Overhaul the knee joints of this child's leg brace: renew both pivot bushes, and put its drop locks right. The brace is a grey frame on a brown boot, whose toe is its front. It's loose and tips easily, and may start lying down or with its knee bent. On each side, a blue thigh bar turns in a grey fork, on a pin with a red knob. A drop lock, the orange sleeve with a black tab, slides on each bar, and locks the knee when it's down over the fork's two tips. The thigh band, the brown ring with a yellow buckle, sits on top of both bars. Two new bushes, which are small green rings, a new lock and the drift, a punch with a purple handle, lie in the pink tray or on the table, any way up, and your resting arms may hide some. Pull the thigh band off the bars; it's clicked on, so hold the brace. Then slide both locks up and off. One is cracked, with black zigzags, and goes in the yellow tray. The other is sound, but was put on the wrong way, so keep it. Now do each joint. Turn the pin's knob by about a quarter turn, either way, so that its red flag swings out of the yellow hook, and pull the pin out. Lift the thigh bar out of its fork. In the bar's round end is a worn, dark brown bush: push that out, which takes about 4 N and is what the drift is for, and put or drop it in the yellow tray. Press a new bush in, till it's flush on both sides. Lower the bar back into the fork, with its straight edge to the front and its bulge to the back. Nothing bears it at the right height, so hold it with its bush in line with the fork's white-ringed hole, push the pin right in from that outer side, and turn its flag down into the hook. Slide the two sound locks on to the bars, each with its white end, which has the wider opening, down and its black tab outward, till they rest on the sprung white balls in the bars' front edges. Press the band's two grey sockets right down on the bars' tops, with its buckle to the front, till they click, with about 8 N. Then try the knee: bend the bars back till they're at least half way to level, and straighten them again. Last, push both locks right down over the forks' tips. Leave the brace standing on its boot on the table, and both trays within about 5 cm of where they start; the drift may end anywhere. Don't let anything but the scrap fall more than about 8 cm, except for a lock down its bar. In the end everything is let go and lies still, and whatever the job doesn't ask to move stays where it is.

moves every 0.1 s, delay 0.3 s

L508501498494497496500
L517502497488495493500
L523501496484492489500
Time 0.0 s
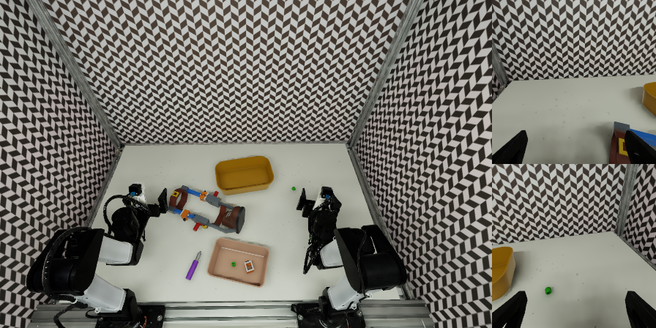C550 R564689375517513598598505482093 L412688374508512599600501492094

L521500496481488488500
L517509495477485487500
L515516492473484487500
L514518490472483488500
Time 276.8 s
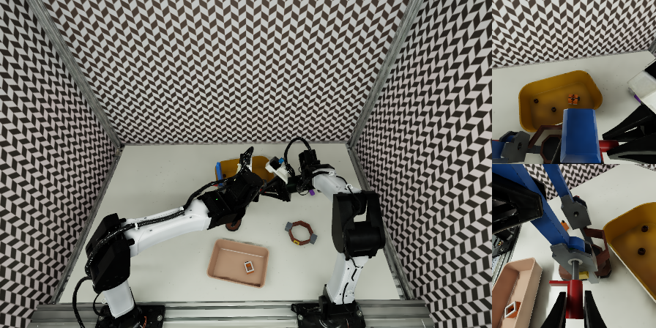C550 R509685372409541504520535592014 L500667373518547587598499480012

hold
hold
hold
R498501501 L501499499
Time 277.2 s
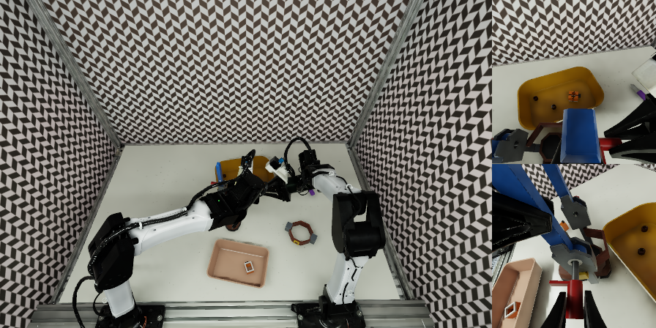C550 R509685372409541504520535592014 L500670372517548586598500480012

R496501501 L502500499
R495501501 L503500499
R494500502 L504500499
R493500502502500500490 L505500498
R492500503 L506499498
R492500503503500499490 L507498498
R492500503504500499490 L508499498
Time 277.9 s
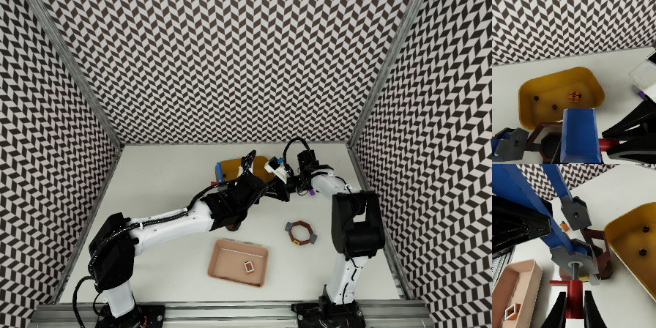C550 R508685372409541504520536591014 L500670372516548586598500481012

R492500503505500499490 L509499498499502499514
R492500503505500498490 L510499498
R491500503506500498490 L511499498499503499500
R491501503506500498490 L508497500499502499489
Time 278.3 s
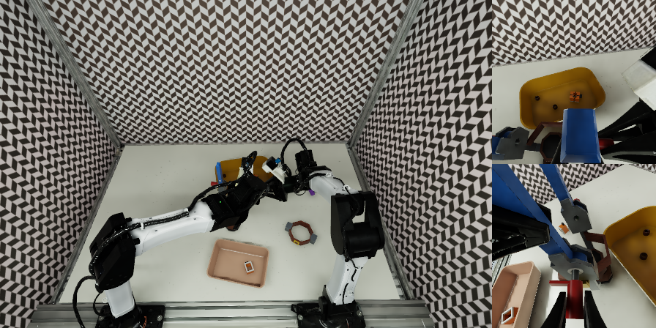C550 R506685372409541504520534592014 L500670372515547587598501483012

R492500503507500498490 L505496501499502499488
R491500504508500498490 L506496501499502499493
R490500504510500497490 L507495501499503498500
R489500504511500497490 L508495501499503498500
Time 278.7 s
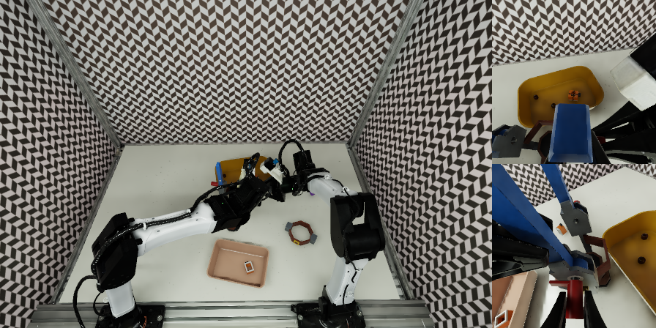C550 R504685373409541506520530593014 L501671371515547587598502482017

R488500504513500497490 L509495500499504497500
R487500505514499497490 L509495500500503497500
R487500505511499498490 L509495499500503496500
R488500505508498499490 L509495499500503496500
